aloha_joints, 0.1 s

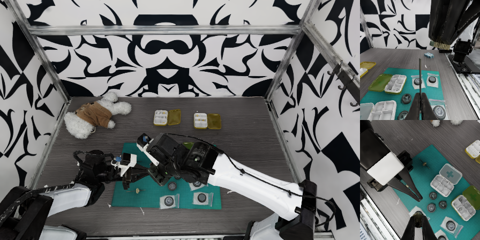R joints 63 86 86 -55 7 10, 201 29 255, 38 45 -81, 76 -65 0, 7. L joints -19 81 20 53 64 8, 221 59 174, 7 -99 -8, -100 -7 1, 1. Camera -109 -33 892, 62 -3 -79, -2 -100 2
[-0.326, 1.409, 0.350, 0.926, 1.124, 0.133, 0.01, 1.093, 1.499, 1.507, -0.955, 0.126, 0.172, 0.08]

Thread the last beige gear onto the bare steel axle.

[-0.328, 1.406, 0.354, 0.930, 1.120, 0.129, 0.00, 1.107, 1.517, 1.527, -0.930, 0.180, 0.225, 0.00]
